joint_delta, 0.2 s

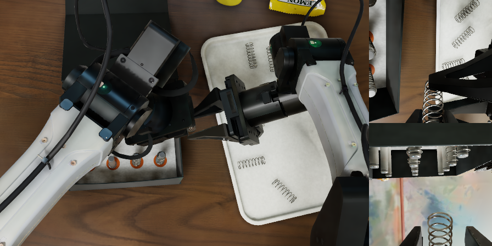R joints 3 119 90 -79 -60 72, 335 -90 146, -19 85 -48, -98 -20 4, 29. L joints -37 111 99 -56 21 -52, 334 -67 171, 8 -48 -87, 18 -85 49, 14. Camera 158 1 872, 24 -10 -96, 0 -99 11

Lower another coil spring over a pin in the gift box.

R454500539430545370501 L504526551447468521486
